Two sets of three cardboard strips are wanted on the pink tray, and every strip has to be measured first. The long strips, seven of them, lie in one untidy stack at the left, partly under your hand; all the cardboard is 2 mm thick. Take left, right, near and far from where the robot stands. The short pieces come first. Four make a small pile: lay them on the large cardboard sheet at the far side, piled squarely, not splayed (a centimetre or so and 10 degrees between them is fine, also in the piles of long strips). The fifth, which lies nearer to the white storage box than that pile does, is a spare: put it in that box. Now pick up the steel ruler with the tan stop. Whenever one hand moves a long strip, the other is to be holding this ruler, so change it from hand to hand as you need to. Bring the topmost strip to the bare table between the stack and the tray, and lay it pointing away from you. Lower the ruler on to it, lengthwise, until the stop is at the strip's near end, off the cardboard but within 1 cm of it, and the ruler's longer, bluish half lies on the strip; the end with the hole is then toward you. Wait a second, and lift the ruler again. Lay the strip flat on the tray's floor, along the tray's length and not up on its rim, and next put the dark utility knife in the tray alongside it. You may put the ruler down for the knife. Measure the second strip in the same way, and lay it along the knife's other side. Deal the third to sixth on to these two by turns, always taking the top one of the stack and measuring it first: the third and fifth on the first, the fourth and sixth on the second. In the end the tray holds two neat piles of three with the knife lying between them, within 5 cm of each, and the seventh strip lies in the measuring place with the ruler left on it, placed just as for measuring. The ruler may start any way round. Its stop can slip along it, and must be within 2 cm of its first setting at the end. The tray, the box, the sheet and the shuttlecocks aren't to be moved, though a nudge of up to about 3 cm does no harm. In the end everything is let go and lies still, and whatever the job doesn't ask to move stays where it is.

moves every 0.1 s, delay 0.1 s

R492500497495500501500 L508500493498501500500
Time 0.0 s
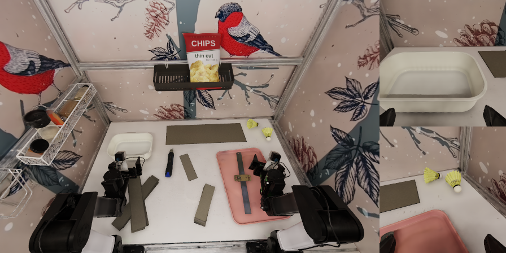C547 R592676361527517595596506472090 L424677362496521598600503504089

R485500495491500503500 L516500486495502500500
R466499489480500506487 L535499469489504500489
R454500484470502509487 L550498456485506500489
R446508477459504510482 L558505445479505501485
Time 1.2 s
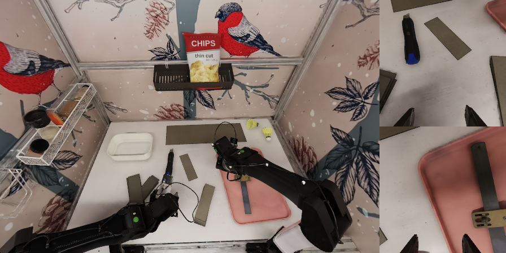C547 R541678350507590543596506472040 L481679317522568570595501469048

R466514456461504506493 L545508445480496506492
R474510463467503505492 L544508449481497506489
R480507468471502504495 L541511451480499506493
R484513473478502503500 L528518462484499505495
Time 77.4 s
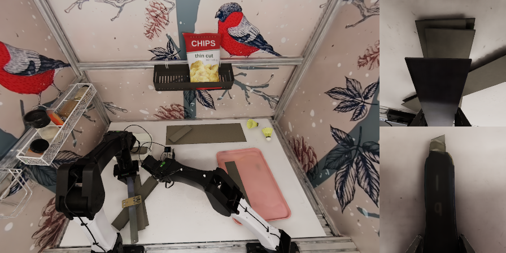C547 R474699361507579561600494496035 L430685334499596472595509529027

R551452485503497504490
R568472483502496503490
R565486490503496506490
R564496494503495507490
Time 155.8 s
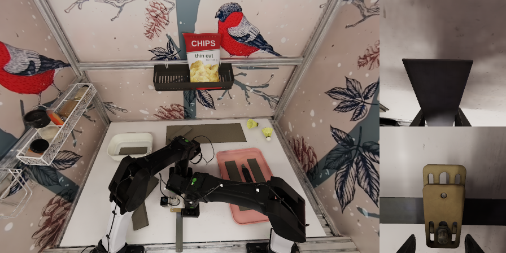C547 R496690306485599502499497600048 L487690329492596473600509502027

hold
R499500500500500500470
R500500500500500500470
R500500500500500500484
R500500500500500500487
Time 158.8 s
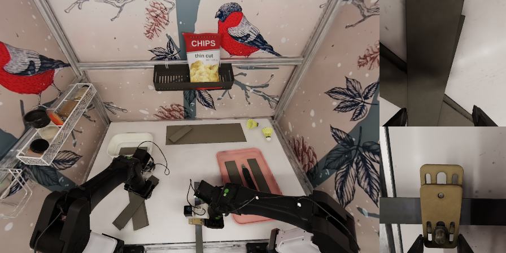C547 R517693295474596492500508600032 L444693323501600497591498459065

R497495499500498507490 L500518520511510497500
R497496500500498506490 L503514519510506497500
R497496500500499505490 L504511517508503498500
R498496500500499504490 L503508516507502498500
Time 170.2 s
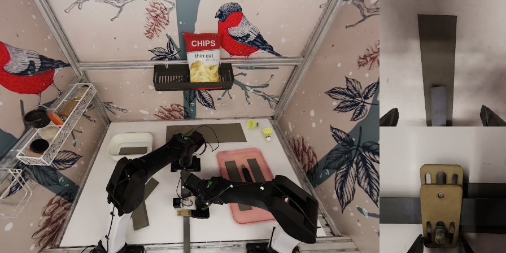C547 R503702305470595492497508600032 L495688349500600509600500502083

L498500495498500501500
L496501489495499501500
R500490499503501498490 L492503482491499502490
R500479499507501496490 L490504476488499503490
R494470502510501493490 L489505472485499503488
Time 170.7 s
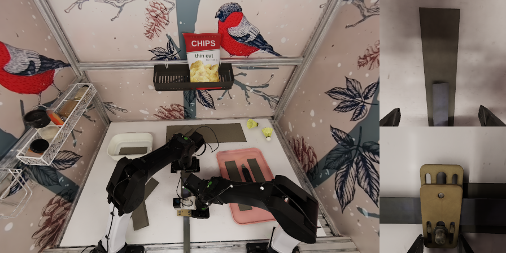C547 R503701305470595492497508600033 L494688347499600505600501501076

R488462505513502491490 L489505470484499504493
R481463514514503492490 L488505469483498504490
R479471521513505493490 L488505468483498504493
R487482521511506493490 L488503468484498503491
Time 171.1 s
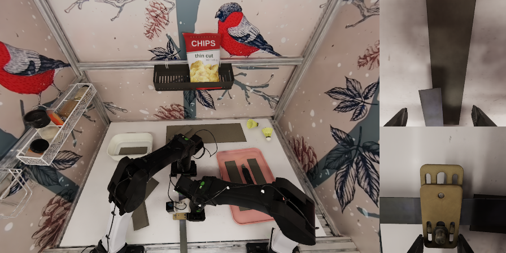C547 R498694301477597491493507600033 L491689340495600492600505501062

R492486519511506494490 L487504468484498504494
R496485517511505496490 L488502472486498503494
R496484517512504499490 L491501477488498503500
R495484518512504501490 L493500483491499502500
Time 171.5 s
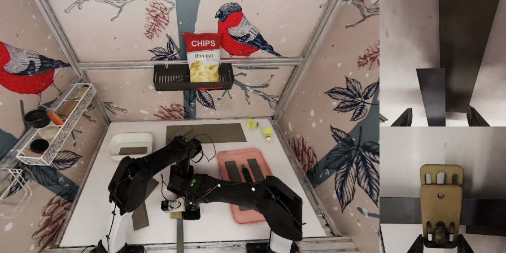C547 R497694302484598491495508600033 L488691332492598479600508501053

R495485518512503501490 L495499488493499501500
R494485518512503502490 L495499491495499501500
R494485518512503502490 L495499492496499501500
R494486517511503502490 L495499493496499501500
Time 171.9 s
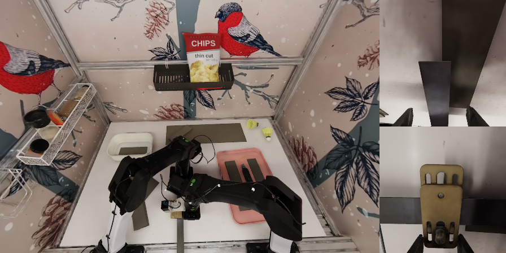C547 R497693302485599493496507600033 L488691331492597477600508502053

R495488515510503502490 L495499493496499501500
R497490512508502502490 L496499495497499501500
R498492508505501502490 L497499497
R498493505503500502490 L498499498
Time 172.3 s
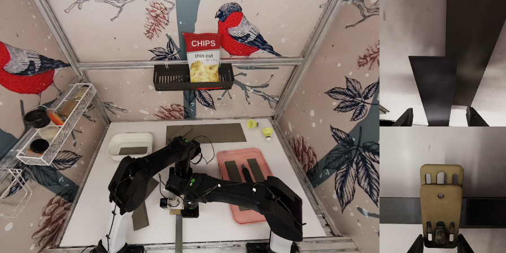C547 R496692305485599500498500600033 L487691330492596474600509502053

R498496502
R498498501
hold
hold
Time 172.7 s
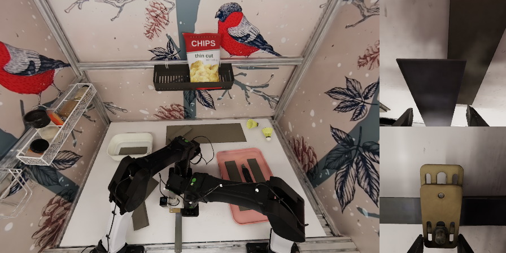C547 R496690306484599502498497600033 L487691329491596473600510502053

hold
L500500501500500500460
L500500501500500500460
L500500501500500500480
L502500501500500499487
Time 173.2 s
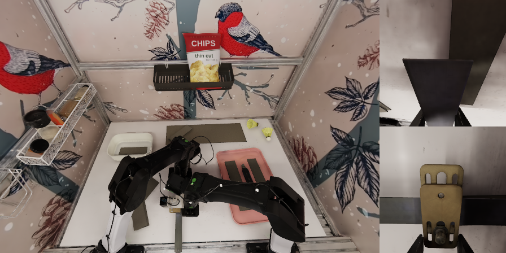C547 R496690306484599502499497600032 L486691329491596473599510502027

L502500501500500499487
L502500501500500499487
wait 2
R499500500500500501520 L502500501
R500500500500500501520 L502500501
R500500500500500500515 L502500501
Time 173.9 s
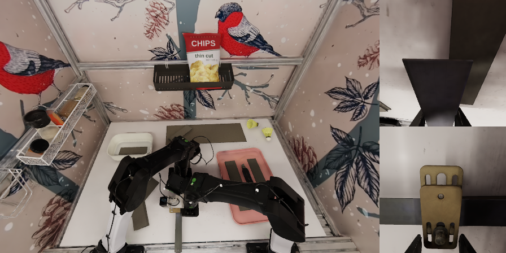C547 R495690306483599502498497600043 L486691329491596473599510502027

R502501499
R504502499
R504502499
R514501500499501498507 L494499501
R524500501499501499507 L488498501
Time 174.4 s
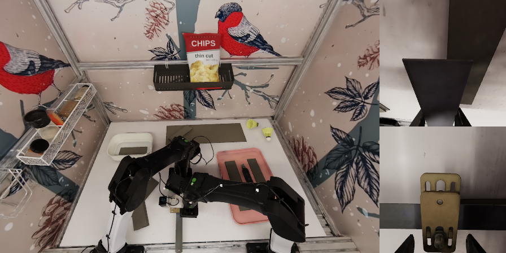C547 R494690306482598502498497600054 L487691329492596473600509502027

R535500509499507499512 L472496502
R540500518499513499508 L457493500
R528502532499526499500 L446486501
R516505540499536500500 L442479503504502499490
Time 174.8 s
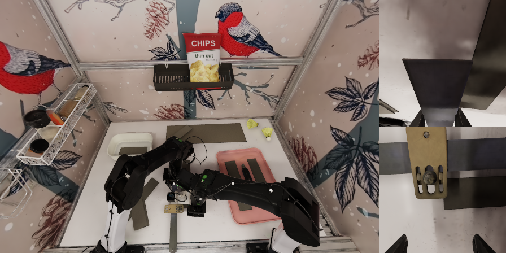C547 R503687310481598504506497600065 L478693329492595469599510504027

R506507545498543500500 L441479504505503499490
R499507551499548500500 L440482502505504500490
R494510552499551500500 L447486500504505501490
R494513550499552499500 L454488500503505501490
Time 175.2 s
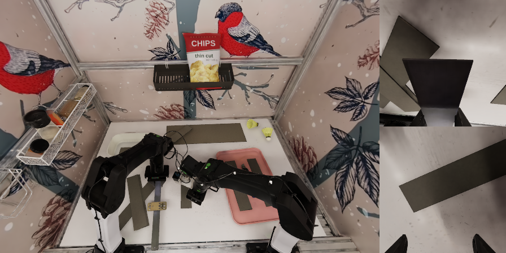C547 R504686323481598510543499590065 L460688331494595470599508507027

R493515547500553499507 L467490499503505502490
R492516545500554499507 L476491498502505502490
R493518541499552498509 L486492496502505502490
R493520538499551497506 L491492496502504502490
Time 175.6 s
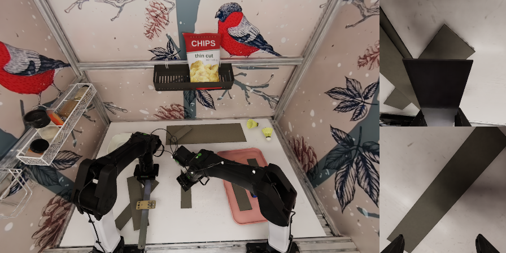C547 R497687337484597519580501560073 L450687332494596471600508505027

R497521531499546496506 L493492495502502502490
R502521525499542496500 L494492495
R507522518499534495500 L494492495
R508522515499528494500 L494492495
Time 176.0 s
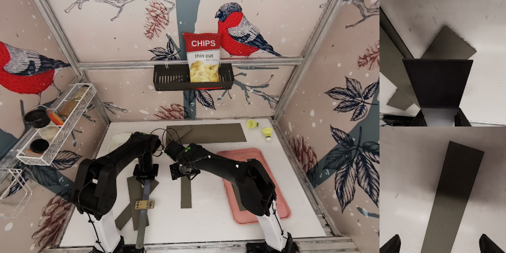C547 R491689347490597524597504524079 L450687332493596471600508503027

R510530511499519494500 L495493496
R511537509499512493500 L496496497
R512537506499508493500 L497499497
R511535506500506493500 L499501498
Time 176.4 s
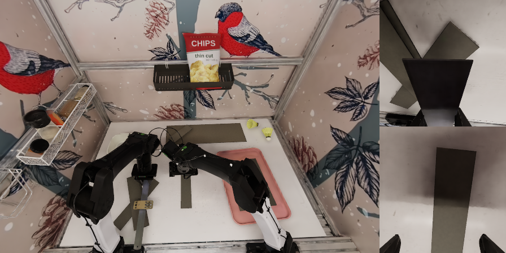C547 R490692349494597524600504508079 L449685331492596474600509503027

R512533505500505494500
R511531505500504494500
R511530505500504494500
R511529505500504494500
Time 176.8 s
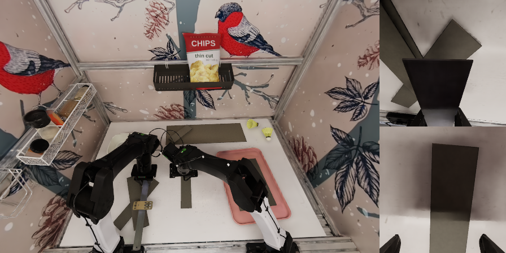C547 R490696349495597524600504507079 L448685331492596473600509502027

R512528504500504494500
R513526504500504494500
R512524504500504494500
R512522504500503494500
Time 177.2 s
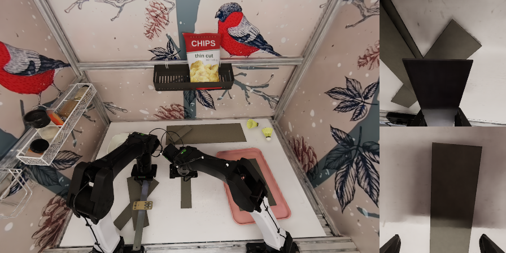C547 R490697349494597524600504506079 L448685331492596473600509502027

R512522504500503493500
R513522504500503493500
R512519503499503494500
R508512501500502496500
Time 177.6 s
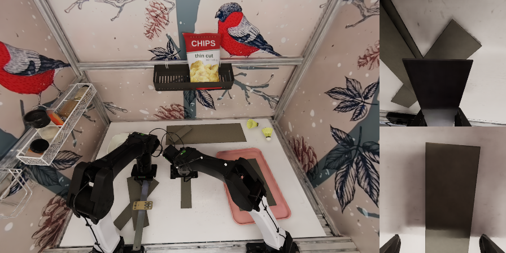C547 R492701350498597524600501505079 L448685331492596473600509502027

R503503501
R502502500
R502502500
R502502499
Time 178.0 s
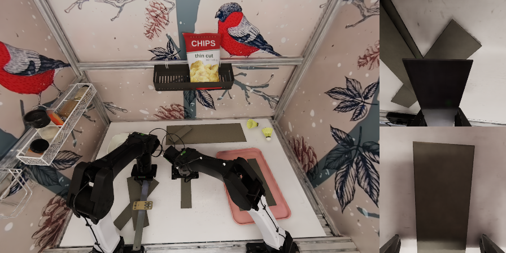C547 R493702351499597525600500504079 L448685331492596473600509502027

R502502499
R502502499499500499460
R502502499499500499460
R502502498499500499479
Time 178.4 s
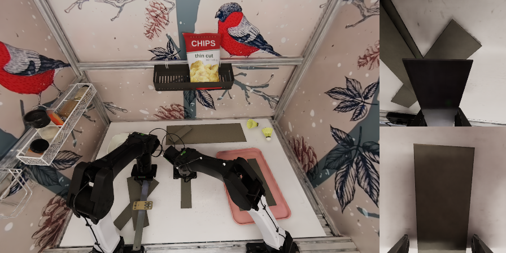C547 R493702351499597525600500503056 L448685331492596473600509502027

R502502497499500499491
R502502498499500499490
R502502498499500499490
R502492498
R501482498
R501470499
R499459500
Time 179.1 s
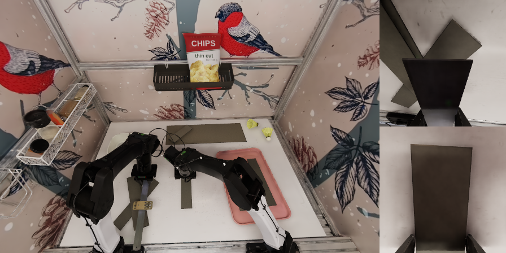C547 R495701350503597523600496503050 L448685331492596473600509502027

R512453503
R528449504502499503490
R555457504502498504490
R572461505503496505490
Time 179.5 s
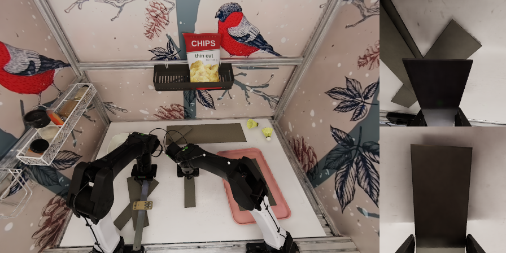C547 R504695350506598521600493502050 L448685331492596473600509502027

R578469506504495507490
R571474510505493509490
R565477512507491509490
R563479513507489509490
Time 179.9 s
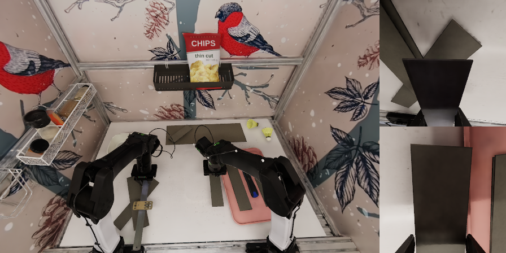C547 R536692349508598517600492499050 L448685331492596473600509502027

R564479513508488509490
R566480514508488509490
R566480514508487508490 L508501500
R566481514509486507490 L516501499
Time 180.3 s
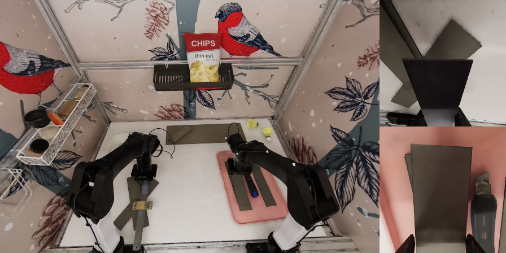C547 R561691349505599516600495500050 L448685331492596473600509502027

R557483514509486506490 L533502500
R549484513509486505490 L547502500
R532492514509486505490 L555503500
R520499514510487505490 L556503498500496499490
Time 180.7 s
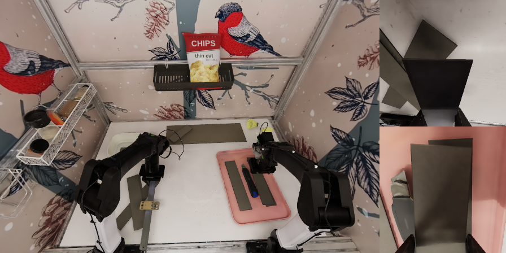C547 R585691350503599516600497502050 L459686331490596474599510499027

R505508514509489504490 L554505497500495499490
R496514515509491504490 L553506496500495500490
R492511517509493504490 L548507495499495500490
R492505518509494504490 L542508496499494500490
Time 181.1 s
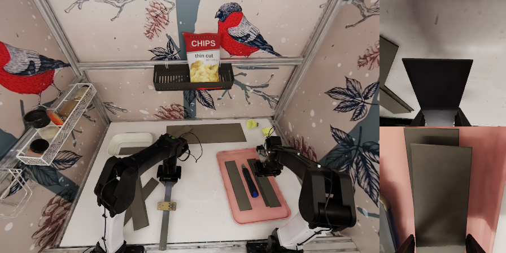C547 R590698348501599516600498508050 L477688331490596475600509498027

R493498520510495504490 L529506496499494500490
R493498518509496503490 L519503497499495500490
R493499515508497503490 L510500498500496500490
R493500513506497503490 L505499499500497500490
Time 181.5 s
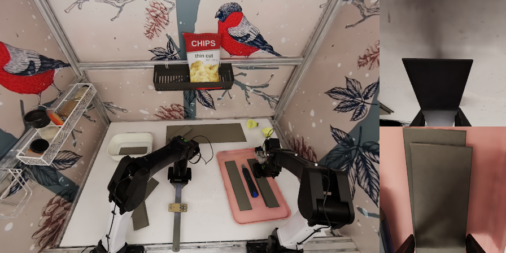C547 R589700350500598519599498510050 L486691330491596474600509500027

R493499512506497503490 L503499498
R493498511505497503490 L502499498
R493497510505497503490 L502499498
R493496509504497503490 L502499498
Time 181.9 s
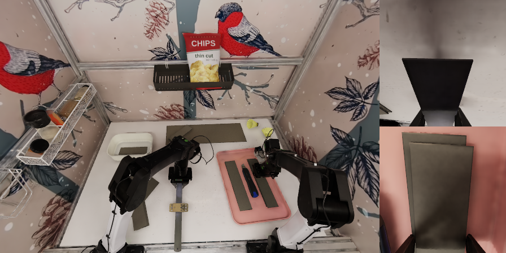C547 R589701351500598520599498510050 L487691330491596474600510501027

R493496509504497503490 L502499499
R493496509504497503490 L502499499
R494496508504497503490
R495496507503498503490
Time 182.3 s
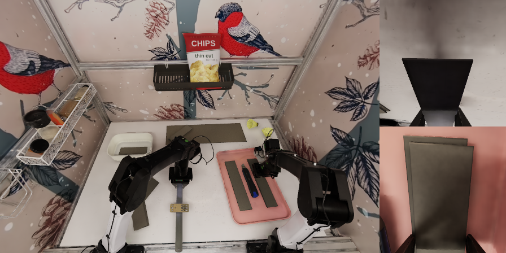C547 R589701351499598521599499511050 L487691330491596474600510502027

R496495506503499502490
R498496504
R499496504
R500496504
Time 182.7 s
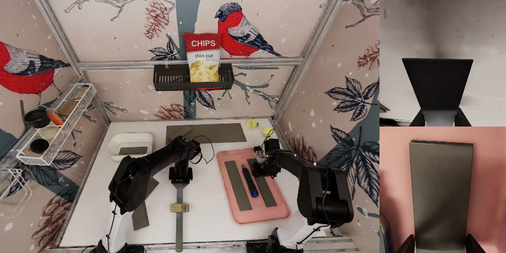C547 R588701352497597522599500512050 L487691330491596474600509502027

R500496504
R500496504
R500496504
R500496503
R500496503
R500496503
R500496503
R501496503
R501497503
R500497503
R500498502
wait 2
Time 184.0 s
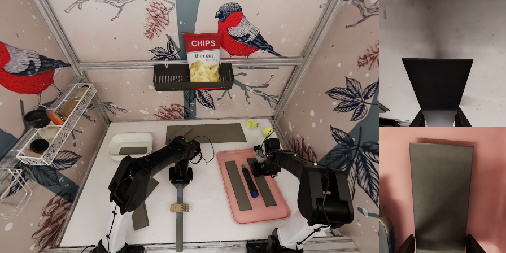C547 R588701353496597524599501512050 L487691330491596474600510502027

hold
R501500498
R501500498
R501500498499500500514
R501501498499500500514
